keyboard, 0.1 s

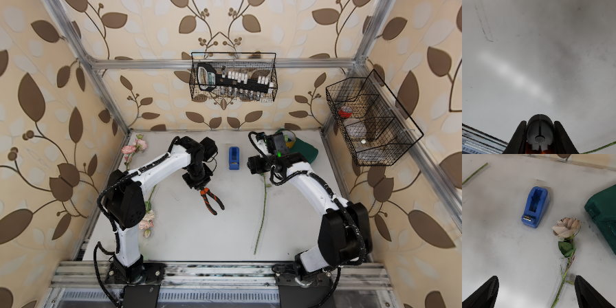R 97 708 515, -33 76 56, 92 14 36, 75. L -139 769 444, -1 100 1, 79 0 61, 25. Camera 899, -1 78 62, 100 2 0

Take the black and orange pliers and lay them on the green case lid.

R> a16 s22 q2 l1 z3 L> x25
